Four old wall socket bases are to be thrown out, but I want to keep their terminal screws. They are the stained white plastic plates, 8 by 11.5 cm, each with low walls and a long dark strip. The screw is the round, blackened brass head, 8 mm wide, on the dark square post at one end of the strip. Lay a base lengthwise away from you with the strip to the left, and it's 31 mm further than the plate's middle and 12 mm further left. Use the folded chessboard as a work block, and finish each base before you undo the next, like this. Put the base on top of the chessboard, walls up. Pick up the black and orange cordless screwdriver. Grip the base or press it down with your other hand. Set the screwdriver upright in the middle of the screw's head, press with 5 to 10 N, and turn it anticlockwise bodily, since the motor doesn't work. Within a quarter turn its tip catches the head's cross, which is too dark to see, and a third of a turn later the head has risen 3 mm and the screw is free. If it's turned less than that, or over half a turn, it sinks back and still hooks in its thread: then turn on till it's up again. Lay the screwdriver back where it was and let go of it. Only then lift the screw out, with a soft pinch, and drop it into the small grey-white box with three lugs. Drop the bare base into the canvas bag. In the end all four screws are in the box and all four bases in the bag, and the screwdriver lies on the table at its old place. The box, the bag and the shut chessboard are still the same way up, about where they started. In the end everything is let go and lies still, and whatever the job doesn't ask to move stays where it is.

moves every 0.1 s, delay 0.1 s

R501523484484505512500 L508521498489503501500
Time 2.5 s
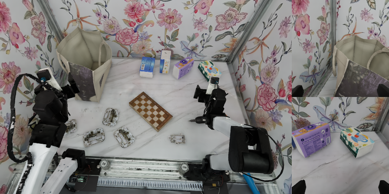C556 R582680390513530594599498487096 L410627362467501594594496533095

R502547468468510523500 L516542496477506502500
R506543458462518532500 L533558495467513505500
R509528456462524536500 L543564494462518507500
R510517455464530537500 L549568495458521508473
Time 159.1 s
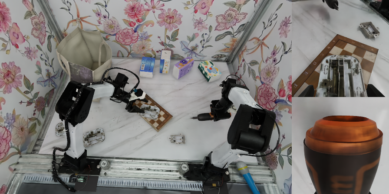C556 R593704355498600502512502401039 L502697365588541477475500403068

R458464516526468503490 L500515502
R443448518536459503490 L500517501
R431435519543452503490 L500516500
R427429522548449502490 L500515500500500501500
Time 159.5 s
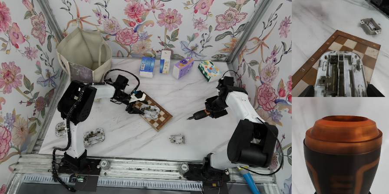C556 R578690359492595529545529415039 L502702365588541477475500403068

R426427525552448501490 L500510501
R424426526555447501490 L500506501
R425427524558448500490 L500502501
R425426521563449501490
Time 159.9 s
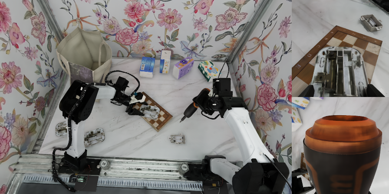C556 R559673362473578557574555461039 L502704365588541477475499403068

R427429515567450500490
R428429509571451501490
R432432503575453501490
R435433497579454501490
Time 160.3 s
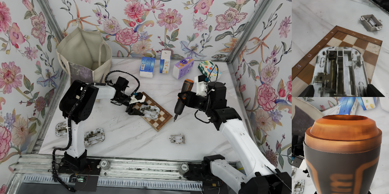C556 R537662365439544567577554534039 L502704365588541477475500403068

R440448494576458502490
R442462492573460502490
R444484495560465502490
R445501498550469502490
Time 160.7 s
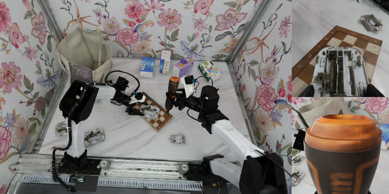C556 R524661366421520558561531573039 L502704365588541477475500403068

R454502500538475503490 L500501501500500500463
R465496500529483504490 L500501501500500500463
R481475497526490506490 L500501501500500500480
R489462497525493507490 L500500501500500500490
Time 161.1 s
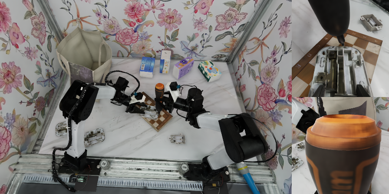C556 R512674368410514541543516589039 L501704365588541477475500403041

R491464498521495507490 L501501496500502501490
R493468498518496506490 L499502493499503501490
R493471498515496505490 L498502491498505501490
R494474498514497505490 L496503489497508501490
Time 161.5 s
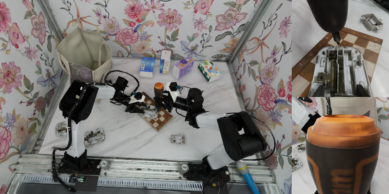C556 R511671368409509540541509591039 L501704365588541477474501403041

R495476499512497505490 L497502492497511501490
R497481500510498504490 L497501493496513501490
R499486501507499503490 L497500494497514502490
R500490501505500502490 L496499494497514502490
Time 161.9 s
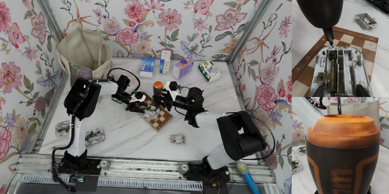C556 R509666367408503538538503592039 L502704366585541466463500407041

R500495500503501501490 L495498494497514502490
L494497495497514501490
L495498497497514501490
R501501501 L496498500498513501490
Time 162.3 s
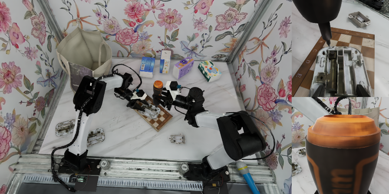C556 R509664367407501538538500593039 L503704368580541456451501413041

R501502501 L497499501499511501490
R501502501 L497500500499508502490
R501502501 L496501496498505502490
L495501494498503502490
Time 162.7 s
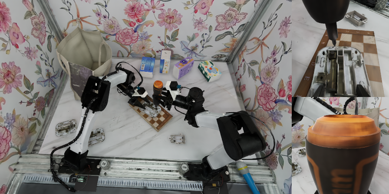C556 R509664367407501538538500593039 L504703371577541450444504417041

L495501494497502503490
L496502494497502503490
L496502495496501503490
L496501495496501503490
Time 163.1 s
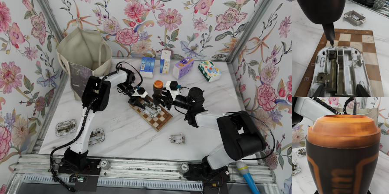C556 R509664367408501538538500592039 L504703370576541449443504418041

L496501495497501503490
L497501496497500502490
L498501498
hold
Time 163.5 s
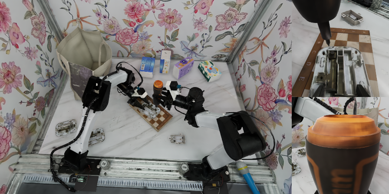C556 R509664367408501538538500592039 L503704369574541448442501419041

hold
hold
hold
hold
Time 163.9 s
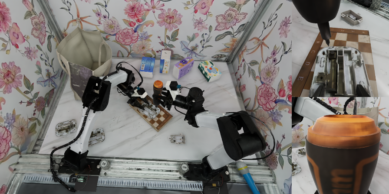C556 R509665367408502538538500592039 L503704369574541447442501419041

R498504501498500500490
R496508502497500499490
R496508502
R497508502
R498506502
R498504501
